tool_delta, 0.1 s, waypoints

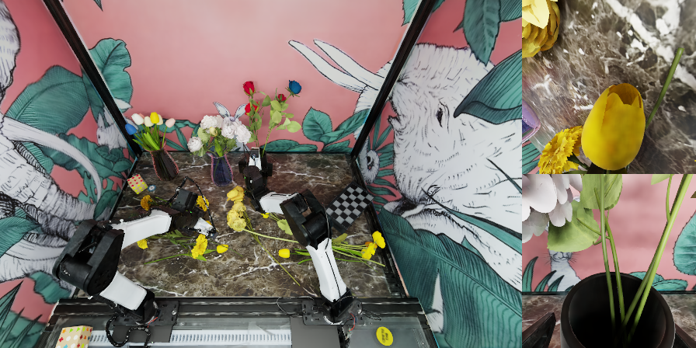R -5 711 667, 7 7 100, 100 -2 -7, 93. L -231 842 438, 19 89 42, -50 45 -74, 3. Camera 882, 1 77 63, 100 -2 0

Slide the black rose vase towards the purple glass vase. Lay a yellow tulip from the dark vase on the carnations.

R500500500500499500501 L503499512502502499497
